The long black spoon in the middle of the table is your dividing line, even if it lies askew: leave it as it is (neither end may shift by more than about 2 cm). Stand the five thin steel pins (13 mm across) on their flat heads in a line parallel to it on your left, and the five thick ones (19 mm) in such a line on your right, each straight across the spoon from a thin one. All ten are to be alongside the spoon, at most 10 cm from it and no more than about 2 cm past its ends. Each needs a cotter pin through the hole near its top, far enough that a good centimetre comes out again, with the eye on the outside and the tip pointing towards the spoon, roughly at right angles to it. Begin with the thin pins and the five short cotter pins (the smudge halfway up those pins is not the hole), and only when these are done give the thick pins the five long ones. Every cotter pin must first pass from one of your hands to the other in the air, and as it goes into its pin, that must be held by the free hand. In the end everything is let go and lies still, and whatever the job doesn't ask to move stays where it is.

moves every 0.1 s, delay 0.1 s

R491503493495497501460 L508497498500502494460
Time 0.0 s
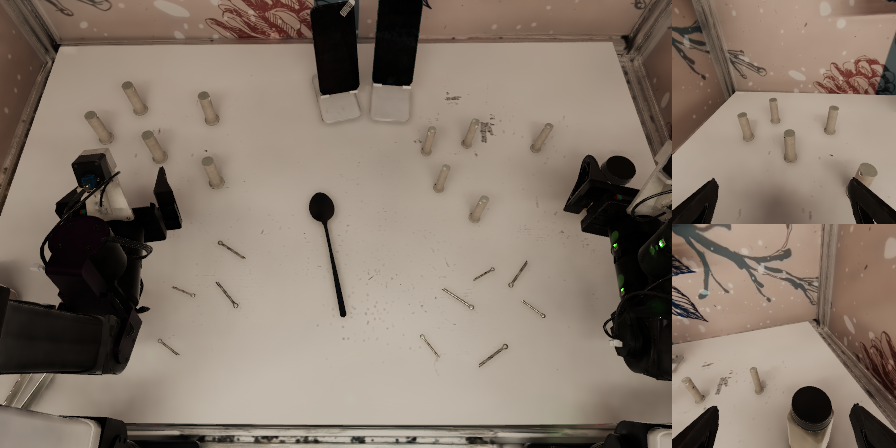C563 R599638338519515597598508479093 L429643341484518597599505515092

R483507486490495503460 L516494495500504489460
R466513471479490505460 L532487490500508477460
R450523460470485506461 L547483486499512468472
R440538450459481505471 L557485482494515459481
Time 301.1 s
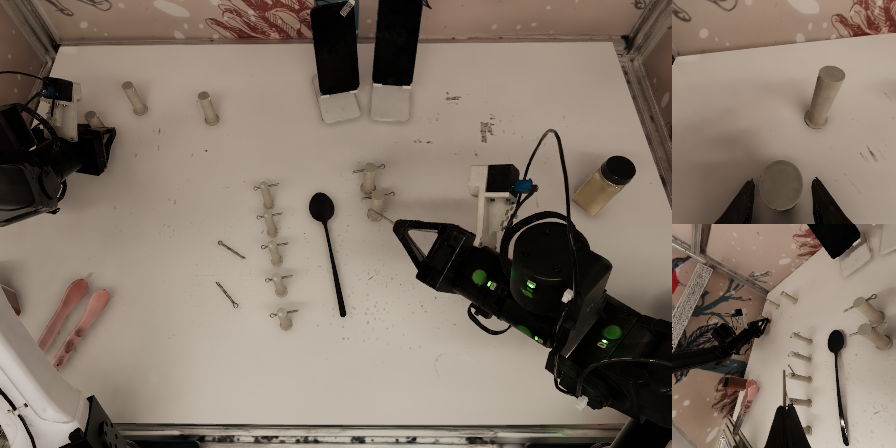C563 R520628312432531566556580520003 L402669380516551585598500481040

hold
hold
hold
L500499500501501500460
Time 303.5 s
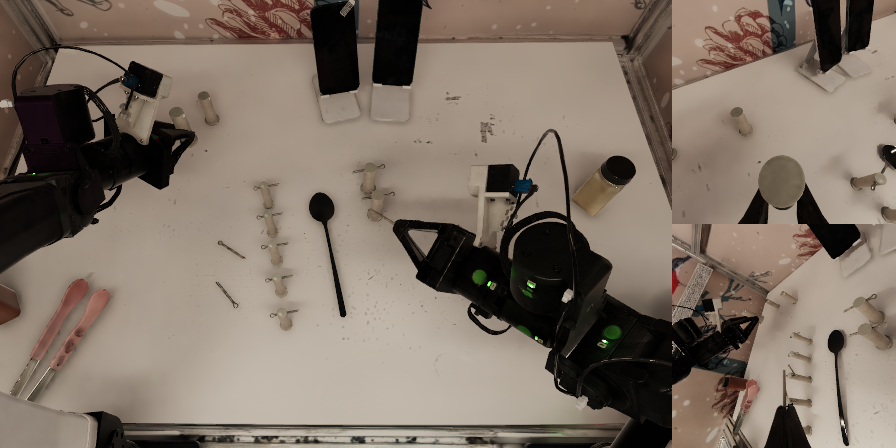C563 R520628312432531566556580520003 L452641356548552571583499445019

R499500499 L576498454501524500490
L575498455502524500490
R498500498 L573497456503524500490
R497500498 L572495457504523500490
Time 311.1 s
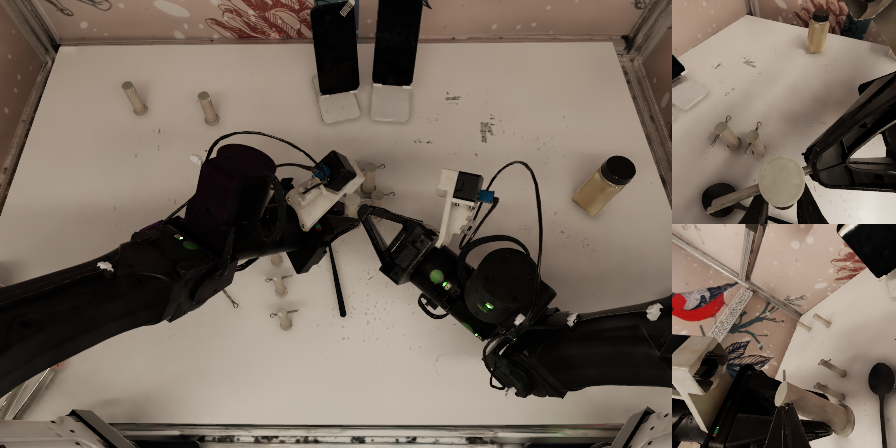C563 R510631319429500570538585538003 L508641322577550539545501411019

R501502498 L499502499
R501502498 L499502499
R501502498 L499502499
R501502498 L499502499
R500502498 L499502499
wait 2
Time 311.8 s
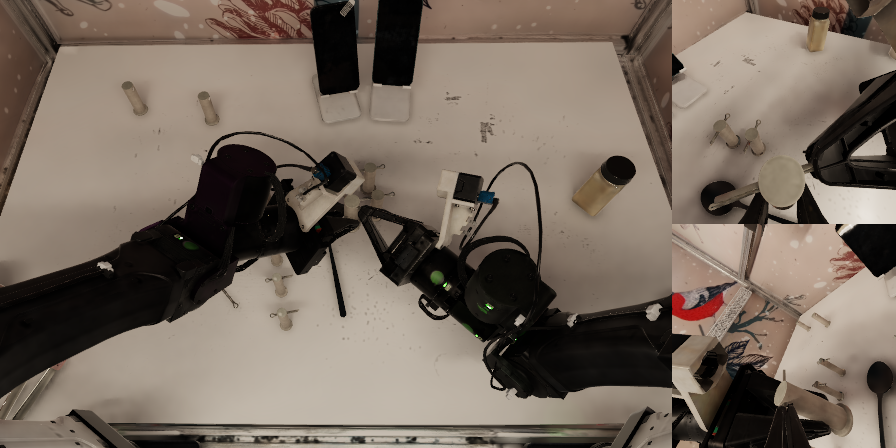C563 R510632319429501570538585537003 L508642322577551539545500411019

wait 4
R500500500501500500523
R500499500501500500523
R500500500501500500516
R500503500 L502497501
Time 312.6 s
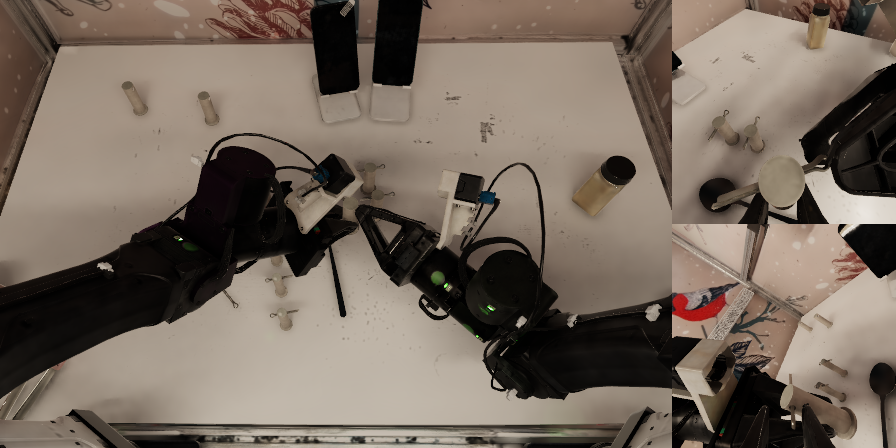C563 R510631319429499570537585538024 L507643321577552538545500411019

R500504500 L502496501
R500504500 L502497501
R500503500 L502496501
R500503500 L502497501
R502502498 L502497501
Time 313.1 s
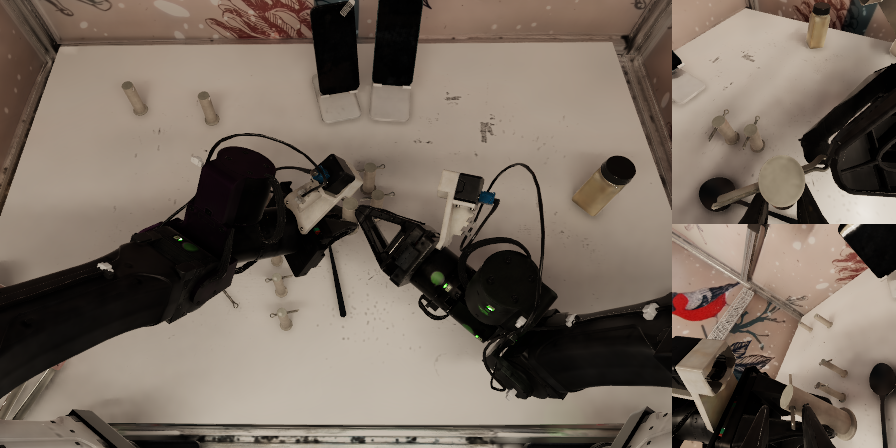C563 R510631319429499570537584539025 L507643321576552538545500411019

R504502496 L502497501
R512502490499501499500 L502497501
R519498485 L502497501
R535490491495505496500 L502498502499498498490
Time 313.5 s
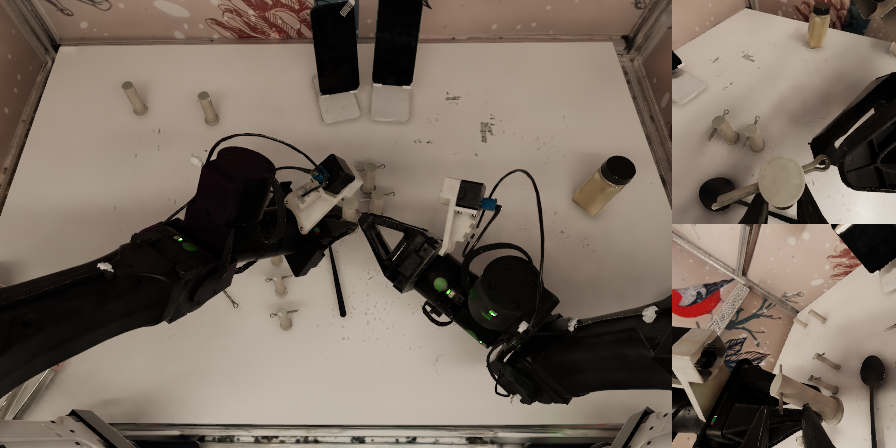C563 R512634317428503570539584537025 L507643321576552538545500411019

R546483501491510492500 L503499502497496497490
R552484511485513487500 L506504504495490497490
R555501515479515482500 L508509504492484497490
R541522513475512481500 L512517505491475497490
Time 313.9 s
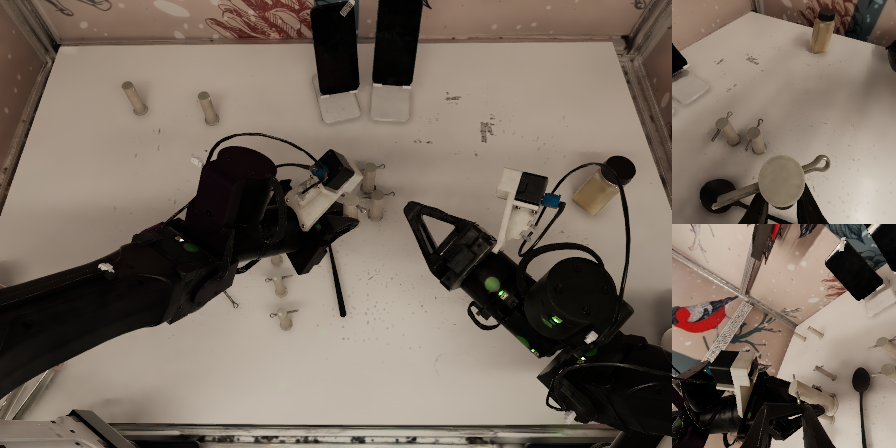C563 R526621316436503577543584533025 L508641322576550541549497413019

R530532507475508482500 L513526508489467498490
R517533501480504487500 L512534511491458499490
R510522498487502492500 L510536515494451500490
R505508498494501497500 L507531520499448499490
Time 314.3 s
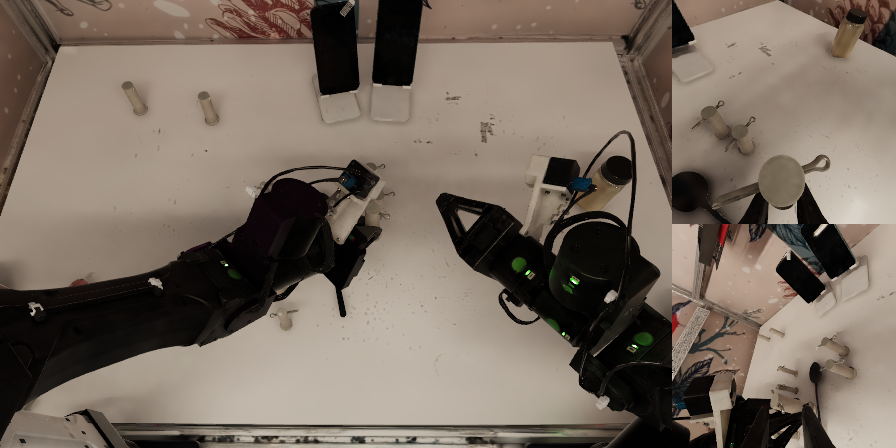C563 R535627319445527579557581512025 L516649320564554554569490428019

R503497500 L505523525504447497490
R502492501 L501516526508452497490
R502491502 L497516523509457500490
R501490502 L492518517508467503490
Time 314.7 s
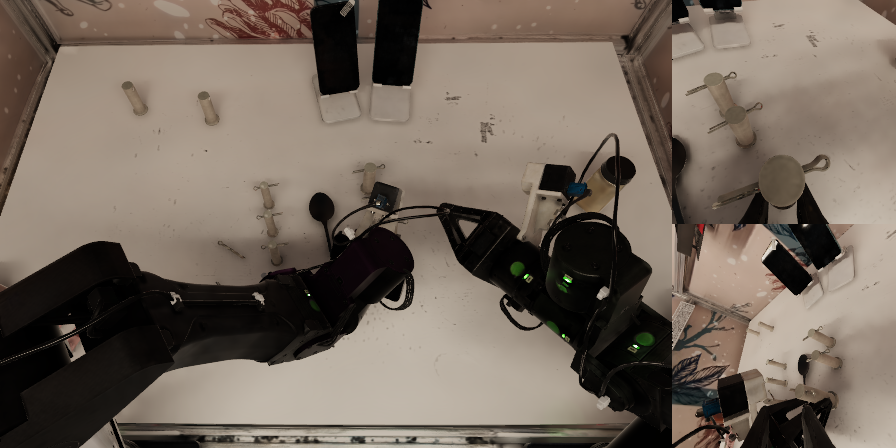C563 R536630318446532578560580509025 L523658323538555575592490461019

R500491502 L488522512506474506490
R500495501 L484524507503482508490
L484525504501487510490
L486523501501491509490
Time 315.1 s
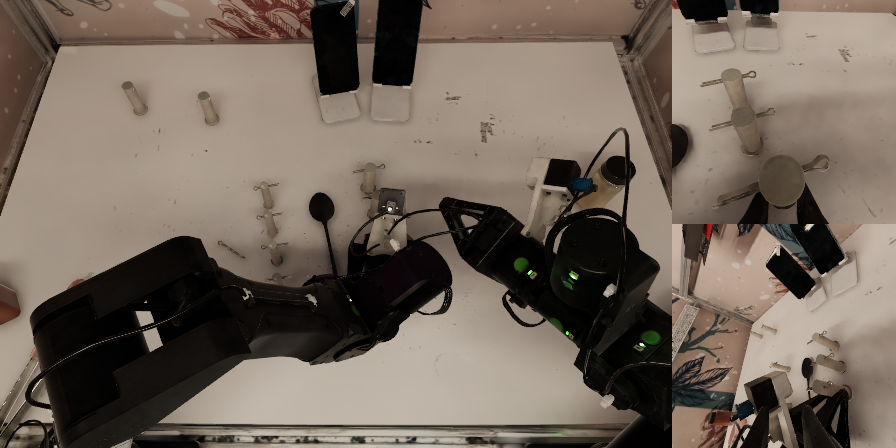C563 R536628319446530579559580509025 L524662327521551583598492480019

L488521500501493508490
L489520499501495507490
L491517500501495506490
L492514500501496506490
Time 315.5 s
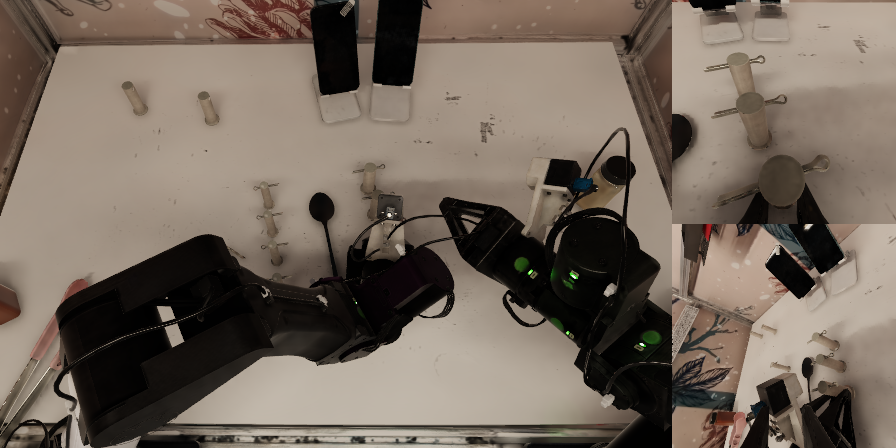C563 R536628319446530579559580509025 L522667327517552584599495484019

L492513500501496505490
L493511500501496505490
L493510500501496505490
L493509500501496505490
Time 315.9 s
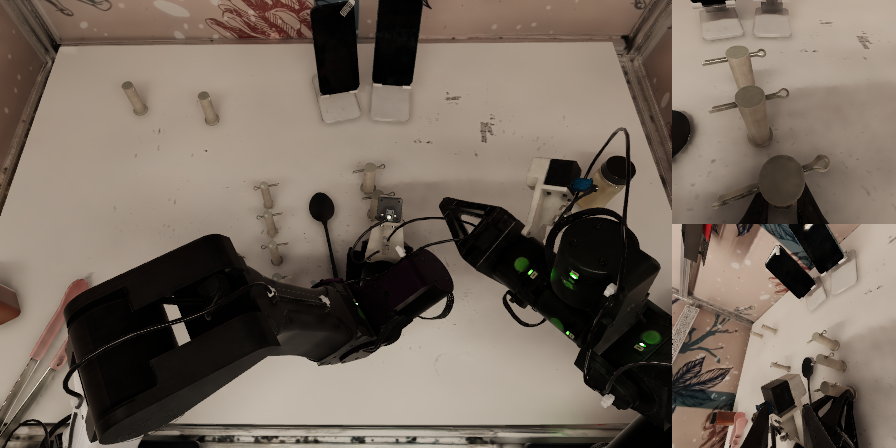C563 R536628319446530579559581509025 L522668327516552584599495484019

L493509500501496505490
L492509500501496505490
L492509500501497505490
L492509499501497505490
L494505499500498504490
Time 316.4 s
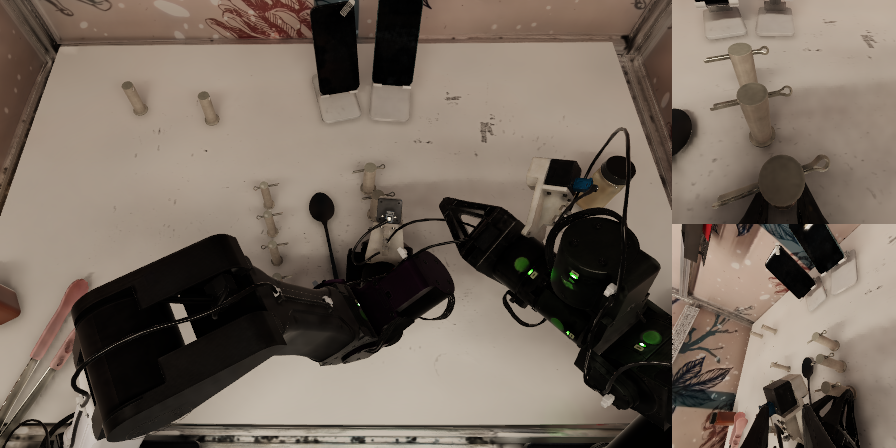C563 R536628319446530579559581509025 L522669327514552584599497486019

L496503499
L497503499
L498503499
L498503499
